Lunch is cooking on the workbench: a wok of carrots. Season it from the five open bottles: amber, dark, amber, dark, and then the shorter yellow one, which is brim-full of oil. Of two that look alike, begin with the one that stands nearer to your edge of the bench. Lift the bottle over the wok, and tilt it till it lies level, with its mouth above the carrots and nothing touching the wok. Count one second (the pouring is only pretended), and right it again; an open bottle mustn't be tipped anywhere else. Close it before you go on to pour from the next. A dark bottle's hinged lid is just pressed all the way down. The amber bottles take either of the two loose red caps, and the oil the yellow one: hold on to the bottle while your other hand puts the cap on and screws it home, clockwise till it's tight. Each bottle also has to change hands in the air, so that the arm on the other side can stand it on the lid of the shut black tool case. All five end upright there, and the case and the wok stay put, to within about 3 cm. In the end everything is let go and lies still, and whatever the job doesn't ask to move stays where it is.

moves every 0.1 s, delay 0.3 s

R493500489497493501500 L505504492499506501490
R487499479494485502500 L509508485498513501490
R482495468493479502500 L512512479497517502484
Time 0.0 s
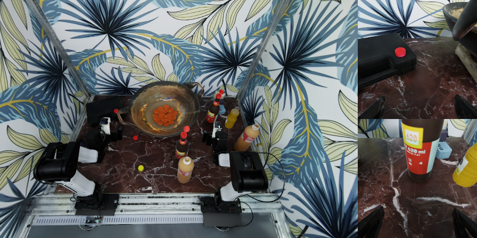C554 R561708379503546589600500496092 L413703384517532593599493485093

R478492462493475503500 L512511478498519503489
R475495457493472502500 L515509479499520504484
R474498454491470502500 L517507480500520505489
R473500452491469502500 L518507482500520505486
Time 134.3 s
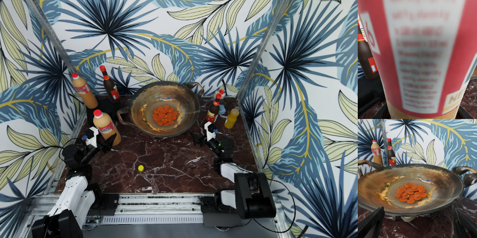C554 R532673366439497580580499561091 L421671357548499588588502452067

R533510521501514500500 L473496530500483498490
R538513527500516500500 L471496535500481498490
R533509522500514500500 L475498529500484498490
R532508523501514500500 L476499529500483498490
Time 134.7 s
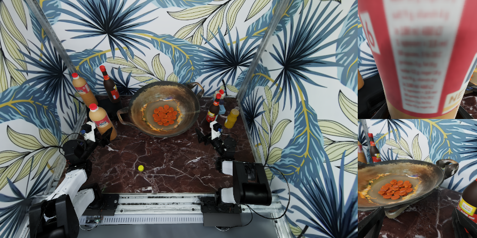C554 R541678372450499587587500550091 L413671365535500594594501465067

R533511525500515500500 L475498532500482498490
R537517530499517500500 L474499538500481497490
R532514523498514500500 L476501530500483497490
R531514524499514499500 L475501531500482497490
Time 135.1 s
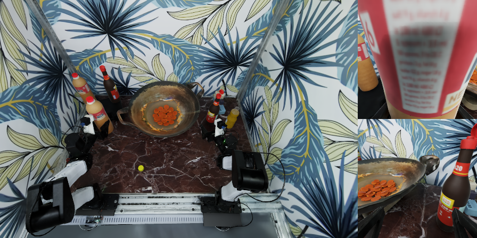C554 R550681379463500593593501537091 L407671375521501598598501479067

R531514526499514499500 L476501533500482498490
R533521532498515499500 L475501540500480498490
R528519523497513499500 L479503529499484498490
R520512511498509499500 L478505528499483498490
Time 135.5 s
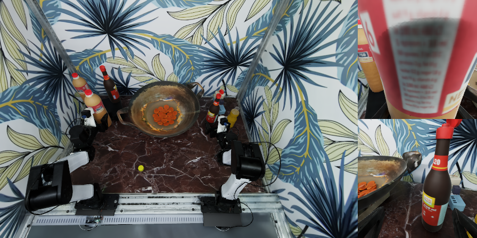C554 R559685388476501597597502524091 L401671385507502600600501493067

R512506502499505499500 L477506530499482498490
R508506501499503499500 L476508539499480498490
R507506500 L481510528498484498490
R506506500 L480511526499483497490
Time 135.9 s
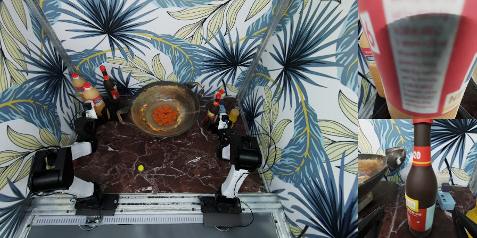C554 R564689395486502599599502514091 L396671396494502600600501506067

R506506500 L478511528499482497490
R505507500 L478513535499482498490
R503506500 L483514526498485498490
R501503500 L485515520498487498490
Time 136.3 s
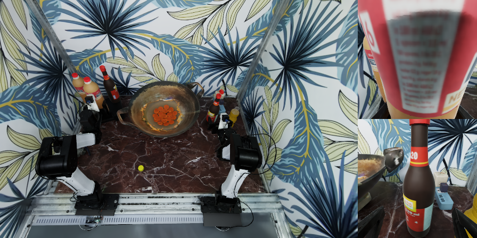C554 R565689395487502599599501513091 L391672407480502598598501520067

L488514517498488498490
L489515518498490498490
L491517515497491498490
L492518512496492497490
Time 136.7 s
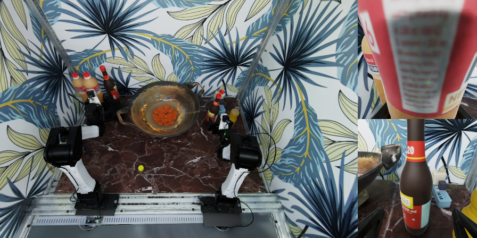C554 R566691395488503599599501512091 L387672417468501595595501532067

L494517510496493497490
L495518509496494497490
L495520508496494498490
L495521508495495498490
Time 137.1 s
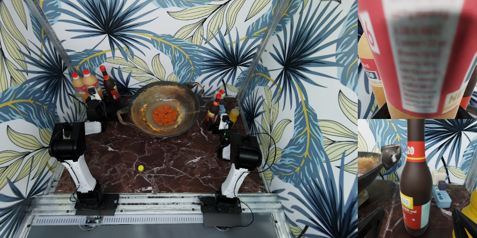C554 R566691395488503599599501512091 L385673422462500592592501538067

L496521508495495498490
L497519505496496498490
L498518503496497498490
L499518501496497498490
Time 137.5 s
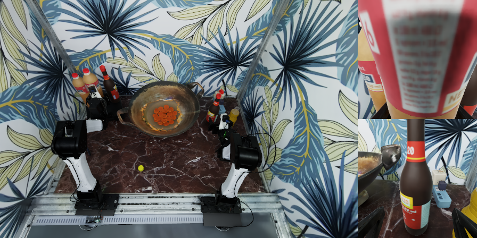C554 R566691395488503599599501512091 L384673425458499591591500542067

L499517500496497498490
L499517500496498498490
L499517500496498498490
L499516500496498498490
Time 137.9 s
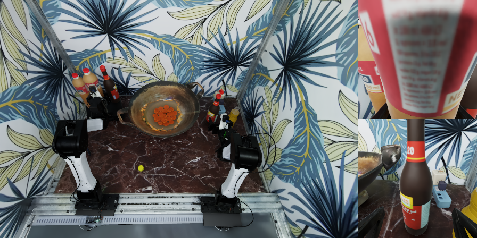C554 R566691395488503599599501512091 L383673426457500590590500543067

L499512500497499499490
L500506500
hold
hold
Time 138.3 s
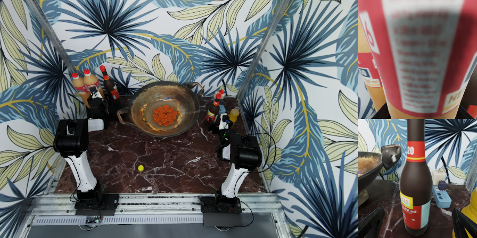C554 R566691395488503599599501512091 L383677426456502590590500544067

hold
R497504510 L500509500
R494508519501501500500 L500519500501500500490
R493517529 L500526500
R492523532 L500529499500500500490
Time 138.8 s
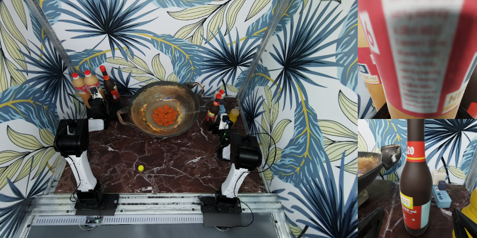C554 R567691395488503599599501512091 L383678426456503590590500544067

R493523531500500500500 L500518497
R494520529 L500505496
R495513522 L500502496
R494510517 L500502496
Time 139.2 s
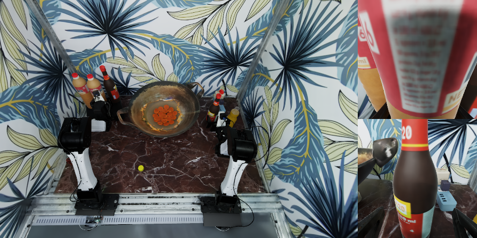C554 R566697404488504599599501511091 L383686427456505589590501545067

R494506509 L500502496501500500521
R495503505 L500503496501500500521
R495501502 L500502497501500500519
R495501501 L500506498
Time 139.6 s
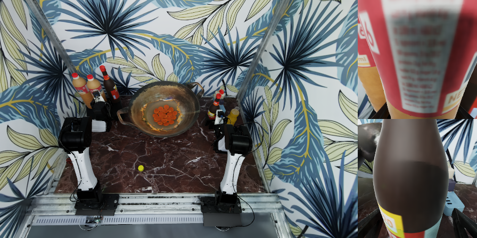C554 R565702411489503599599501511091 L383686427455504589590500545067

R495502501 L500510498496500500500
R495502501 L500510499496500500500
R496502501 L500509499496500500500
R498502501 L500508500497500500500
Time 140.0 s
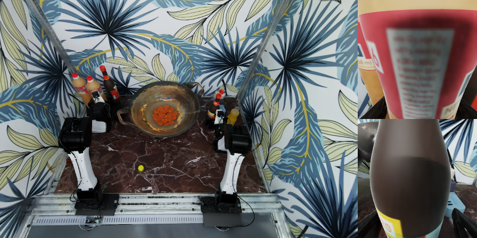C554 R565702411489503599599501511091 L383684426455500590589499545086

L500507500497500500500
R501500500500500500460 L500505500
R500500500499500500460 L500504500
R500500500499500500460 L500503500
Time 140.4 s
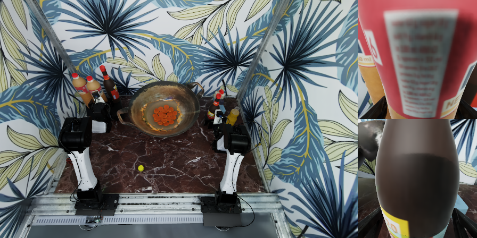C554 R564702412489503599599501511091 L383685426455502589589499545086

R500500500499500500460
R500500500499500500460
R500500500499500500460
L506496487
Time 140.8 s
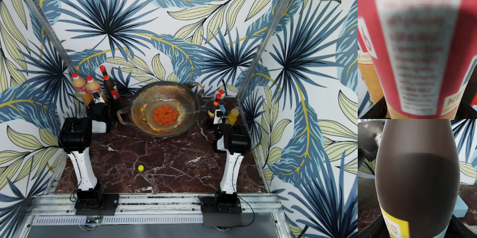C554 R564702412489503599599501511066 L383686426455503589590500545086

L511492474
L512486474502499500500
R500486500503500500490 L514466472507499500500
R500471500507500499490 L514455470510499500500
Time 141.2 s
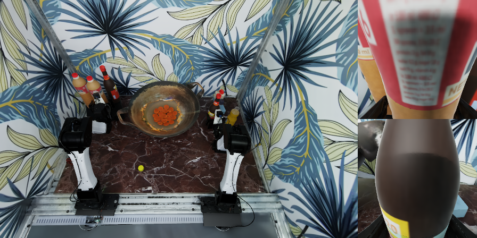C554 R564702412489503599599501511066 L384690424455507589590501545086

R500469500508500499490 L510461473509498500500
R500470499508500499490 L512463472508499500500
R500470499509500499490 L514465470508499500500
R500470499510500499490 L512470473507499500500
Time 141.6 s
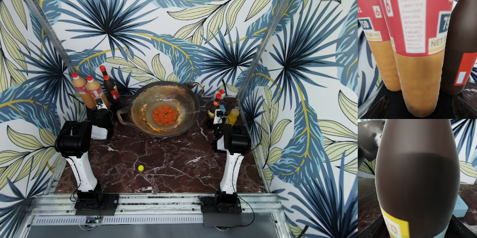C554 R564702412489504599599501511066 L389690414456510589590503544086

R500470499510500499490 L507471485508499500500
R500470499510500499490 L500474495507499500500
R500470499510500499490 L497480497506499500500
R500470499510500499490 L497481498506499500500
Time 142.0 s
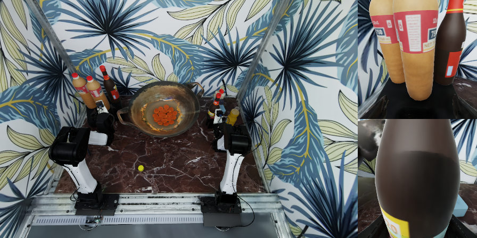C554 R564702412489505599599501511066 L394686405457508590590503543086

R500471500510500499490 L498480498506499500500
R500471501510500499490 L499480498506499500500
R500471501510500499490 L499481498505499500500
R500472501511500499490 L499486499504500500500
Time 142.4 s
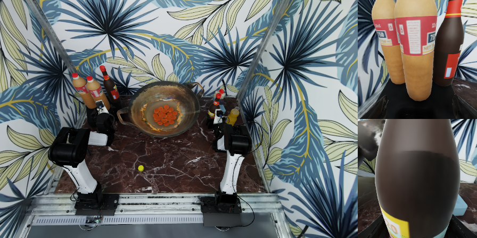C554 R564702411489506599599501511066 L394685405456508590590502544086

R500460501504500500490 L499493500
R500447502498500501490
R500434502 L501502501
R500429504 L501502501
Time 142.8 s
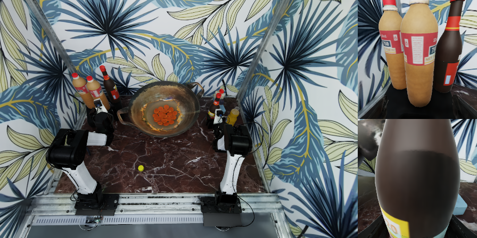C554 R564702411489507599599501511066 L394680404456503590590500544086

R499439506503500500490 L501502501
R499463508 L501502501
R499466508
R499460509
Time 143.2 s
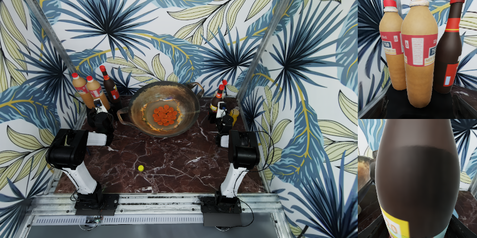C554 R564684410489509599599501511066 L394680404456503590590500544086

R500445509
R500439510507501500490
R498429509510501500490
R496427509510501500490
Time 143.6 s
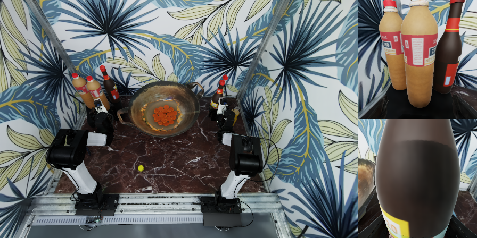C554 R564679410489516598599503510066 L394680404456503590590500544086

R495427509508501500490
R496436508508500500490
R493436507509501500490
R489436506509502500490
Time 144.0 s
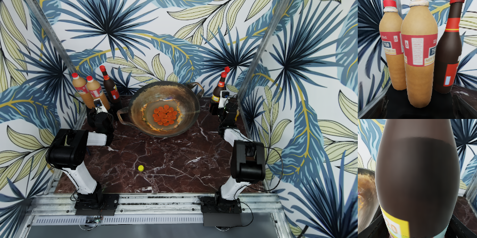C554 R563667411490516598600502509066 L394680404456503590590500544086

R484433507509502500490
R486436506510501500490
R480436505512501500490
R476438504513502500490
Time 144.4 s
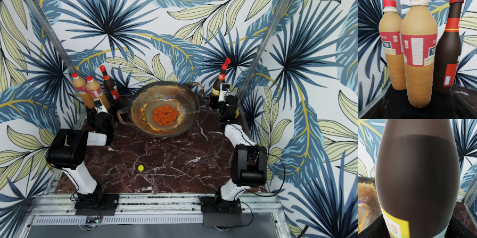C554 R560656412491516598600502508066 L394680404456503590590500544086

R469439504513503501490
R473444504513502501490
R471450504513502501490
R471458505512503502490
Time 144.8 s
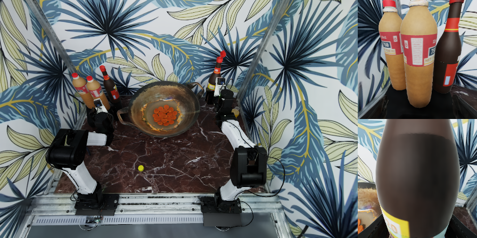C554 R552648414492515598600500508066 L394680404456503590590500544086

R468464506511504502490
R472467507511502502490
R470473510511502503490
R469479513510503503490
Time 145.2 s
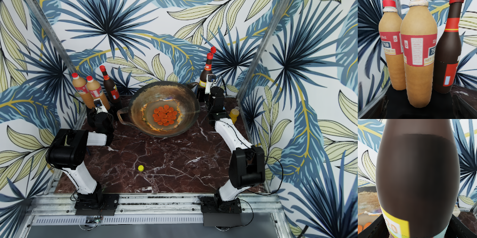C554 R540643413491513599600499510066 L394680404456503590590500544086

R465484515509504503490
R469481514510503503490
R467478513512502504490
R468474513513503505490
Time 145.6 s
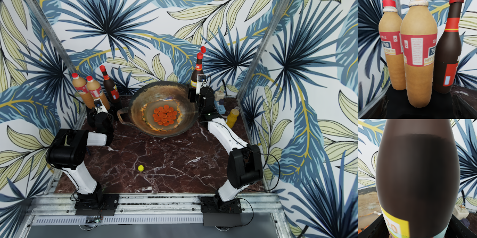C554 R529644412490513599599498510066 L394680404456503590590500544086

R465471514514503506490
R469469514514502506490
R471470513514502506490
R477471512513502506490
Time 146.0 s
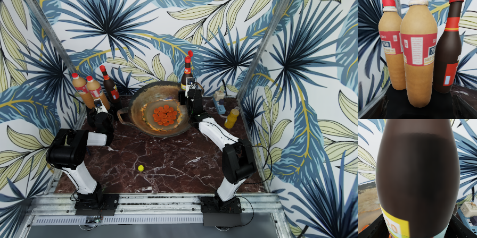C554 R517649412489516598599496512066 L394680405456503590590500544086

R481471513513503506490
R483471512512503507490
R484471512512503507490
R486471511512502507490
